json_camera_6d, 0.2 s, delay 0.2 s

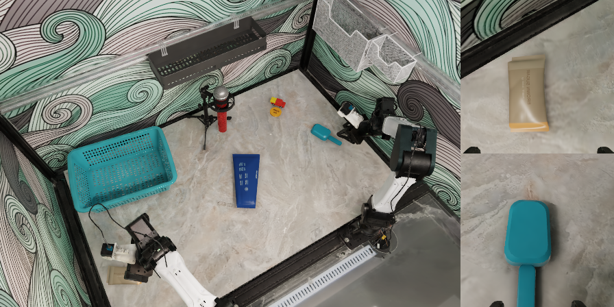R 434 -89 1358, -52 0 86, 62 -69 37, 41. L -288 316 1042, -57 38 72, 5 -87 49, 79. Camera 1189, -1 -53 -85
{"right": {"position": [0.434, -0.089, 1.358], "rotation": [-0.595, -0.720, -0.358, 0.615, -0.694, 0.374], "gripper": 0.041}, "left": {"position": [-0.288, 0.316, 1.042], "rotation": [-0.817, -0.318, -0.481, 0.047, -0.869, 0.493], "gripper": 0.079}}

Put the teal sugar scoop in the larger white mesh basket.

{"right": {"position": [0.421, -0.067, 1.403], "rotation": [-0.586, -0.734, -0.343, 0.610, -0.679, 0.410], "gripper": 0.042}, "left": {"position": [-0.278, 0.335, 1.046], "rotation": [-0.875, -0.266, -0.405, 0.010, -0.845, 0.534], "gripper": 0.078}}
